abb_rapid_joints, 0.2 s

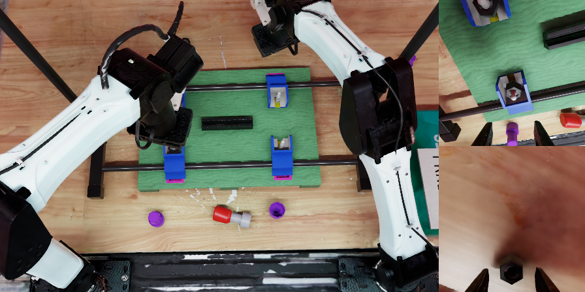R joints 23 142 123 -51 -1 -2, 523 -95 25, 31 13 -94, 41 -91 2, 46. L joints -36 99 82 -73 -1 -22, 256 122 123, 1 0 -100, -24 -97 0, 37. Camera -7 3 846, 32 3 -95, -1 -100 -3
T_ROB_R: MoveAbsJ [23.1,142.4,122.6,-50.8,-0.5,-2.4], vmax, fine, tool0;
T_ROB_R: g_MoveTo 46.1;
T_ROB_L: MoveAbsJ [-36.4,98.9,82.2,-72.8,-0.6,-21.6], vmax, fine, tool0;
T_ROB_L: g_MoveTo 36.8;

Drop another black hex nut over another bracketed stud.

T_ROB_R: MoveAbsJ [23.1,142.7,121.8,-49.0,-1.3,-3.6], vmax, fine, tool0;
T_ROB_R: g_MoveTo 45.8;
T_ROB_L: g_MoveTo 37.9;
